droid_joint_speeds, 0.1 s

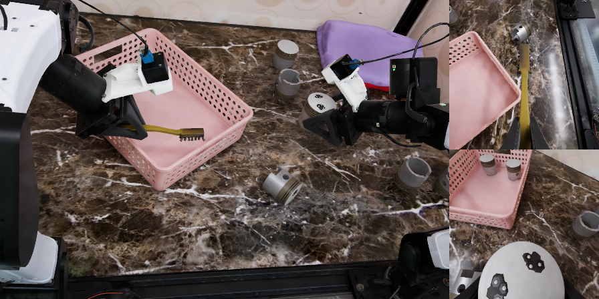R joints 10 64 35 -13 -28 -24, 294 -171 139, 56 58 -59, 73 -69 1, 55. L joints -4 72 63 -76 45 84, 195 169 197, 0 -71 -71, -100 0 0, 10. Camera -251 195 703, 61 -23 -76, -13 -97 19

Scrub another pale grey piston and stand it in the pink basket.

[0.73, 0.44, 0.23, 0.06, -0.17, -0.19, 0.84, 0.00, 0.00, 0.00, 0.00, 0.00, 0.00, 1.00]
